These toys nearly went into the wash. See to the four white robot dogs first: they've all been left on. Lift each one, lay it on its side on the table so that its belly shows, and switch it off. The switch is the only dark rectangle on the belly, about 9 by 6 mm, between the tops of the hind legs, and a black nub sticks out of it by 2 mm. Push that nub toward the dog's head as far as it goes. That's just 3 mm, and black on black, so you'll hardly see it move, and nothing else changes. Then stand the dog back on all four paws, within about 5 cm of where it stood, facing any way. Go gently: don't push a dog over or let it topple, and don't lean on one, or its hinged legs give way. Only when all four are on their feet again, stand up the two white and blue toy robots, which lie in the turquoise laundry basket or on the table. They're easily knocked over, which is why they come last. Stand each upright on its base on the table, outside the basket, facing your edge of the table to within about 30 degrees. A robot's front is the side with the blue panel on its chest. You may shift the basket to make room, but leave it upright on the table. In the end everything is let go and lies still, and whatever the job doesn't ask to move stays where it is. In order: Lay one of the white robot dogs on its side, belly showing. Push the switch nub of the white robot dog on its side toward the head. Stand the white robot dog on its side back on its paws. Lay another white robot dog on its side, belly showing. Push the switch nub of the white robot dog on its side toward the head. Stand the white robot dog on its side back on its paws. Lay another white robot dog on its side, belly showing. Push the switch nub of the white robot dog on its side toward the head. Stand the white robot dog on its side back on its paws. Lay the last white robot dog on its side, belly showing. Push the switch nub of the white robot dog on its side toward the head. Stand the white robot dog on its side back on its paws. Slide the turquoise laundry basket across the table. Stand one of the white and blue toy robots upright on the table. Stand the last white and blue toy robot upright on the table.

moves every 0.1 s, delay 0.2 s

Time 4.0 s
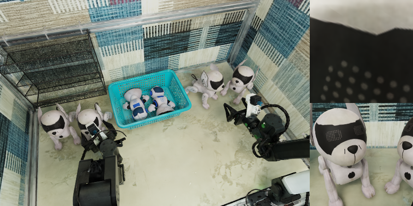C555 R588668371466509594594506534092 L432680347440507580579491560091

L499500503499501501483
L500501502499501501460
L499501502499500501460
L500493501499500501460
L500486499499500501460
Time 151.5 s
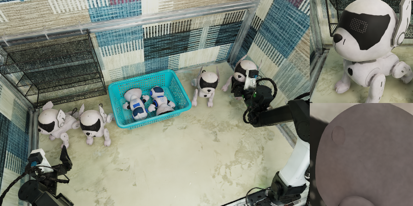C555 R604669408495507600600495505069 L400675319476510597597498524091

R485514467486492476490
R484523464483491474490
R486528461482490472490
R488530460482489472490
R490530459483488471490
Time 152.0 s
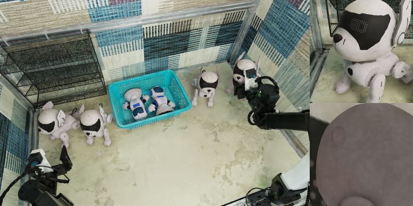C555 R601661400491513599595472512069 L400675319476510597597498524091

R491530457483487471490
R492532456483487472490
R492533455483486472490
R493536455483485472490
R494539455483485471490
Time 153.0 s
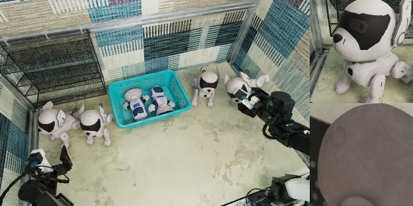C555 R595660375480537591552426542069 L400675319476510597597498524091

R495551461482486471490
R496550463483486471490
R499550465483487470490
R501549467484488470490
R502548469484488470490
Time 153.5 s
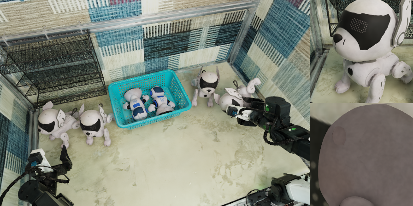C555 R590666365476551582518419556069 L400675319476510597597498524091

R504546472485488470490
R505544474485487470490
R505544480487490475490
R505544484488493481490
R506537487489497486490
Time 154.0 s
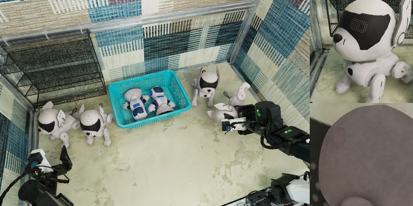C555 R586674358479563574484423561069 L400675319476510597597498524091

R507536487490499490490
R507536487491500492490
R508537487491501493490
R508538486491501493490
R508537487491501494490
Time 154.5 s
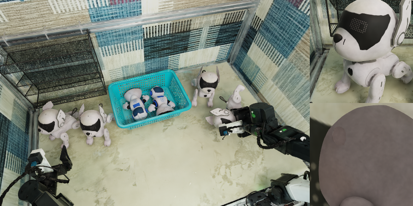C555 R586679357482567572473426562069 L400675319476510597597498524091

R507536487491501494490
R507534487491501494490
R507531487491501494490
R507529487491501494490
R507528487491501495490
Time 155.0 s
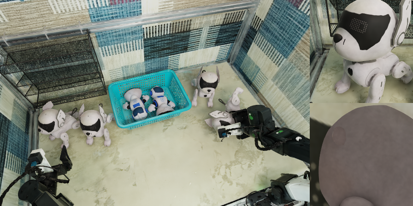C555 R586683357483568571473427563069 L400675319476510597597498524091

R507528486491501494490
R508528486491501494490
R508528485491501494490
R508525486491501495490
R506517490494501496490
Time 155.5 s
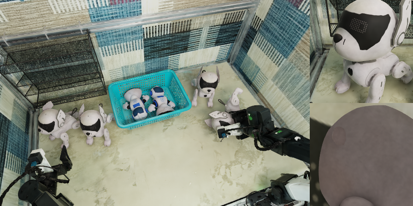C555 R586684357483569570472428564069 L400675319476510597597498524091

R504509494496501498490
R502505496
R502504496
R502504497
R501503498
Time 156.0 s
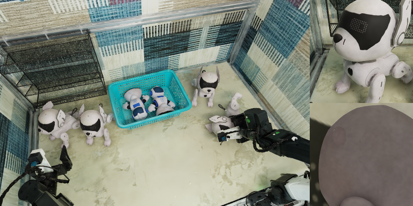C555 R587689355486573567470432567069 L400675319476510597597498524091

hold
hold
hold
R500500499500500500514
R500500499500500500508
R500500499500500500515
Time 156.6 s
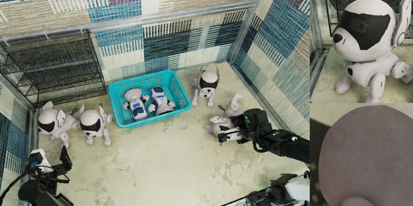C555 R588689354486574566469433568069 L400675319476510597597498524091

R500501498499500500506
R502498489497500499500
R504495482496500499500
R509486470494501498500
R514480461493501496500
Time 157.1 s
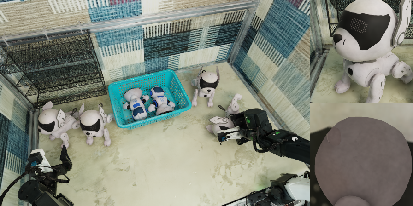C555 R587688354486573567471432567084 L400675319476510597597498524091

R513478460490502497500
R510477464488502499500
R510484479481506500500
R510491489475510500500
R510496499471512502500
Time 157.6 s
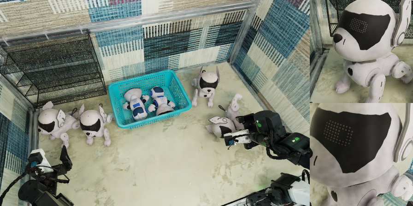C555 R589676345485573566474432569084 L400675319476510597597498524091

R510500502469514503500
R510503499469514504500
R507499496470513506500
R507499495470514507500
R508500494470515508500
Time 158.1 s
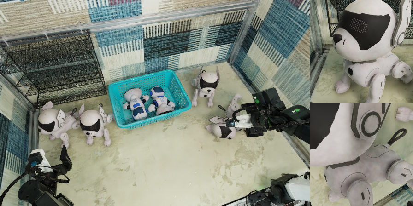C555 R592670351492588547490453587084 L400675319476510597597498524091

R509500495470515508500
R508500494472514508500
R506502490477511507500
R504503487479509506500
R504503486480508506500
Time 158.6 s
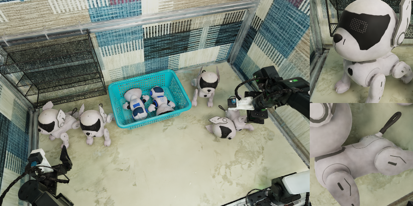C555 R595668359492596526512475596084 L400675319476510597597498524091

R504502491482508506500
R504502491483507505500
R503502488484505505500
R502502488484505505500
R503502489485505505500
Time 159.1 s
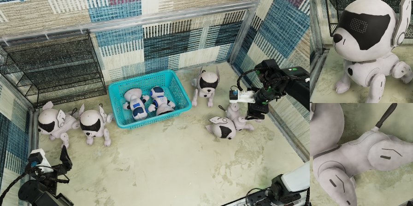C555 R597668361489598515523488597084 L400675319476510597597498524091

R503503489485505505500
R502503487483527506500
R500503484481548507500
R499502483480566507500
R499502484479575507500
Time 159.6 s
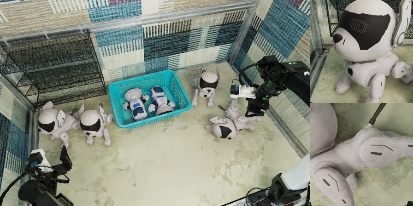C555 R599668363487599509538497592084 L400675319476510597597498524091

R499502485479580507500
R499502486479582507500
R499502486479583507500
R499502486479584507500
R499501487479584507500
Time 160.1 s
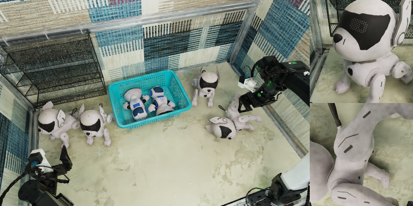C555 R599668362488599507596510527084 L400675319476510597597498524091

R500502487479584507500
R500502487479584507500
R500502488479584506500
R500502488479584506500
R501502488479585506500
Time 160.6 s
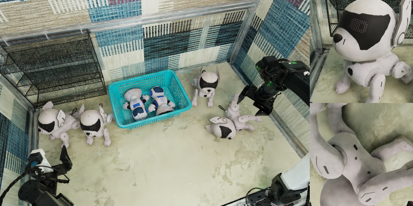C555 R599668360487599506572514432084 L400675319476510597597498524091

R501502488483561505500
R501502488486538503500
R502502488489519502500
R502502488491510502500
R502502488492505501500
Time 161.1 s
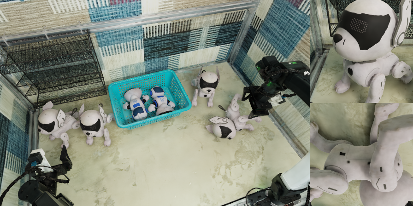C555 R598668360485599505504506400084 L400675319476510597597498524091

R502502488492503501500
R502502489493501501500
R502501491494500501500
R501501494497499500500
R500500496
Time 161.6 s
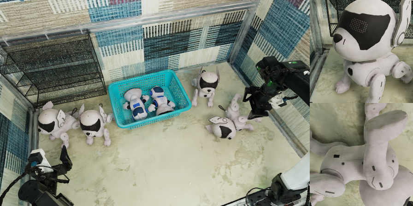C555 R598668358484599502496501400084 L400675319476510597597498524091

hold
hold
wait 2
R503512503501497500507
R506525506502496500507
R509536506502495500500
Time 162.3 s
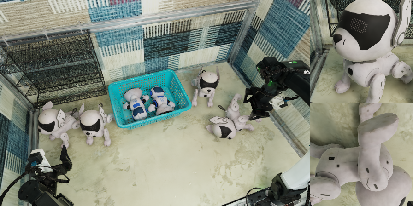C555 R598668357484599499496499400086 L400675319476510597597498524091

R511541509503496500500
R509539510503496500500
R507537509502497500500
R505532508
R505527506
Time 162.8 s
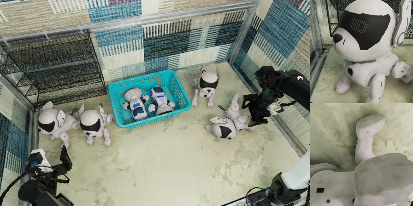C555 R601680357484599497501497400091 L400675319476510597597498524091

R503518505
R501511505
R500507504
R499506503
R497506501
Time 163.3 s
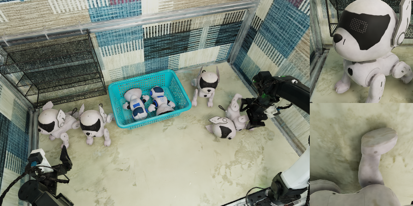C555 R602687358484599498502499400091 L400675319476510597597498524091

R496506500
R494506500499501500500
R492506500499502500500
R490506498499505500500
R489506498500507500500
R490506496500510500500
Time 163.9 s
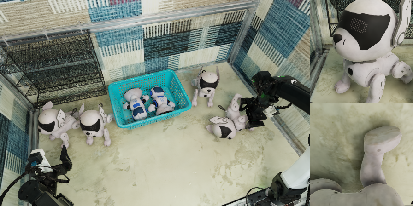C555 R601687358484599499502499400091 L400675319476510597597498524091

R489505494500511501500
R491502496501509501500
R492499497502508501500
R492497497502508501500
R492497496502507500500
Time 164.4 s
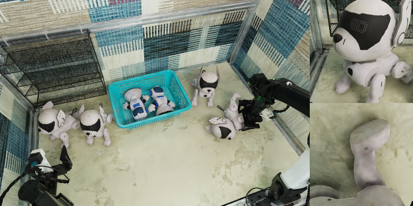C555 R599690357485599498493497400091 L400675319476510597597498524091

R493497496502506500500
R494497497502504500491
R495497497502503501491
R496497498502502501485
R496497498502502501486
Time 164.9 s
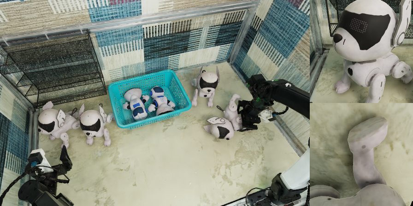C555 R597690356485599499487497401090 L400675319476510597597498524091

R496497498502502500483
R496497499502502500483
R497497499502501500483
R498497501
R499497502
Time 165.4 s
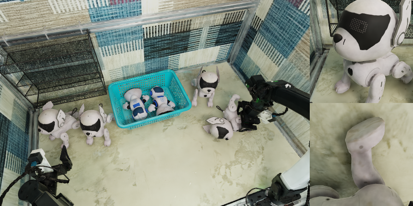C555 R596689355485599500486497401087 L400675319476510597597498524091

R499498502
R499498502
R500498502
R500498502
R500498502
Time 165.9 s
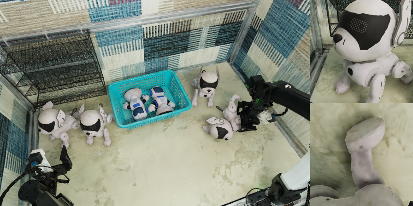C555 R596689355485599500485498401087 L400675319476510597597498524091

R500498501
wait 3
R500500501500500501514
R501500501500500501505
R506496501499496501500
R512494501498491500500
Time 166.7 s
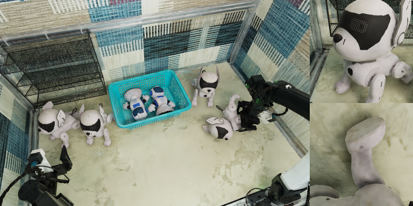C555 R596689355485599502485499401089 L400675319476510597597498524091

R510485499497492499500
R507477496496494498500
R501469495495496498500
R498463494495497498500
R497463495496498498500
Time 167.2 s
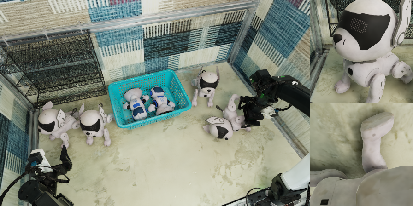C555 R597682358482598504491502400091 L400675319476510597597498524091

R496467493495498498500
R498483490494499498500
R500495490493499498500
R502506489493500498500
R502506492494500498500
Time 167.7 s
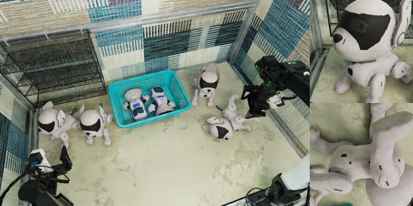C555 R595667359482598506493504400091 L400675319476510597597498524091

R501506495495500498500
R501506496496500498500
R501506497496500498500
R501505499497500498500
R501505500
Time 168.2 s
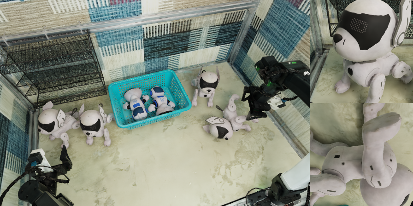C555 R595667358482598503493502400091 L400675319476510597597498524091

R501504501
R502503502
R502501502
hold
hold
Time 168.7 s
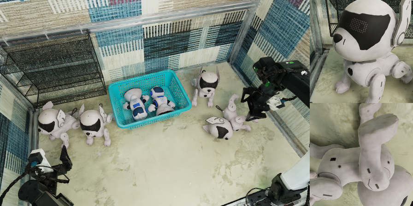C555 R595668357483599500493499400091 L400675319476510597597498524091

hold
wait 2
R500500500504477500500
R500500500508454499500
R500500500511434499500
R500500500513424499500
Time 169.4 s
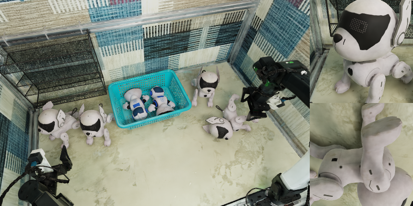C555 R596668358484599500502501400091 L400675319476510597597498524091

R500500500514419498500
R500500500514416498500
R500500500514415498500
R500500500514414498500
R500500500514413499500
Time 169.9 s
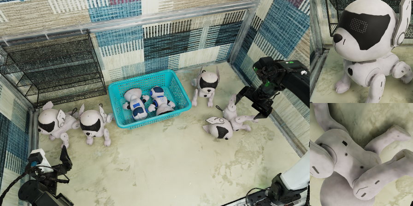C555 R597668358485599500578512438091 L400675319476510597597498524091

R499500500514413499500
R499500500515413499500
R499499501515413499500
R498499501515413499500
R498499501515414500500
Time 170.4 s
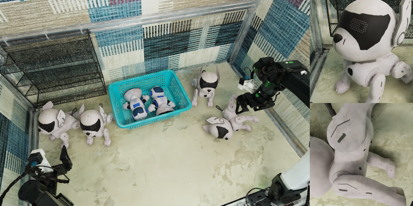C555 R597668359487599501593512535091 L400675319476510597597498524091

R496500496517432496500
R493500491519450494500
R491499486522465493500
R491493488525473493500
R492492492527478494500
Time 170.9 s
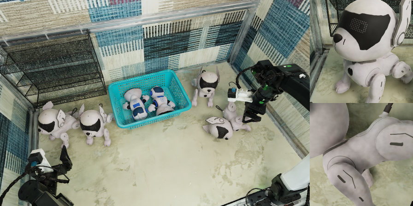C555 R596670357489599504536500593091 L400675319476510597597498524091

R493495493527480493500
R493498491527481493500
R493498491527482493500
R493498490527483494500
R492497492527484495500
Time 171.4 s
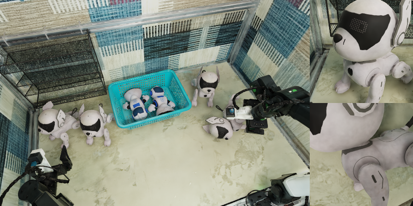C555 R592670347495596528507472596091 L400675319476510597597498524091

R494497498521488497500
R494496500519490498500
R494497502517491499500
R494499498516491499500
R495498498515492499500
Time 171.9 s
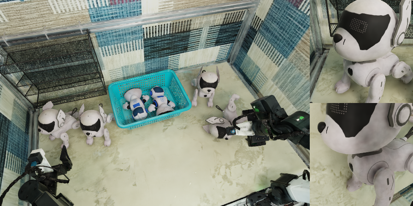C555 R590671341494588548487452587091 L400675319476510597597498524091

R495496502512494500500
R495496502512494500500
R495496502513493500500
R495497499515491500500
R495496499515491500500
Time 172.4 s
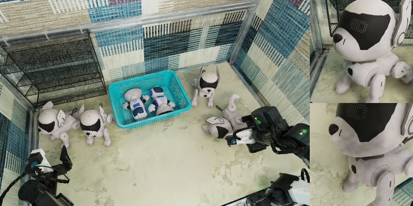C555 R589672337492582556478444579091 L400675319476510597597498524091

R495495503512494501500
R495494506509497502500
R495494508507499502500
R495496507506499502500
R495496506505499502500
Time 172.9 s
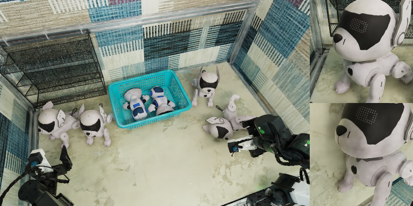C555 R589672335489577563471437572091 L400675319476510597597498524091

R496497506505499503500
R496497505504499503500
R497497504503499502500
R498496503502499502500
R499498502
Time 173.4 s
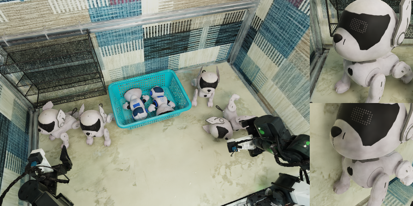C555 R589672336488575565470435570091 L400675319476510597597498524091

hold
hold
R500502498
R500502499
hold
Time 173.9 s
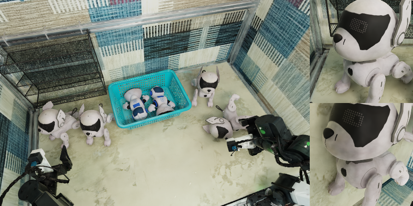C555 R588670337486573567470433568091 L400675319476510597597498524091

hold
hold
hold
R497509510501500500500
R494517520
R490523530503499501500
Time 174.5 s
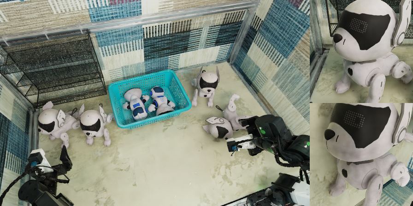C555 R588671337486574566471433568091 L400675319476510597597498524091

R486524535504498502500
R486521536505498503500
R486518535506498504500
R488514530505498503500
R490514524504498502500
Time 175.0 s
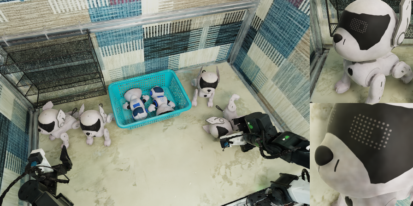C555 R587684346489576564470436571091 L400675319476510597597498524091

R492508518504498502500
R493506515503499502500
R495502510503499502500
R496500507
R497498505
